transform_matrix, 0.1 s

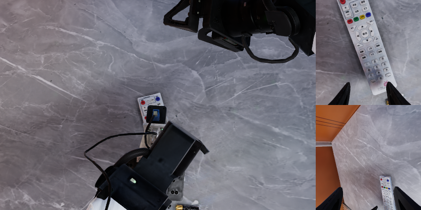R 450 -157 182, 42 59 -69, -21 -68 -71, 75. L 265 -36 50, 29 -18 -94, -40 -92 5, 57. Camera 150 -3 768, 30 -10 -95, -32 -95 0
right matrix: 0.882 -0.206 0.424 0.450 -0.441 -0.679 0.587 -0.157 0.167 -0.705 -0.689 0.182; gripper: 0.075
left matrix: 0.869 -0.397 0.293 0.265 -0.359 -0.916 -0.179 -0.036 0.340 0.050 -0.939 0.050; gripper: 0.057

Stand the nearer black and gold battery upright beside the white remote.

right gripper: 0.076
left matrix: 0.724 -0.623 0.298 0.266 -0.489 -0.767 -0.415 -0.050 0.487 0.155 -0.860 0.078; gripper: 0.034
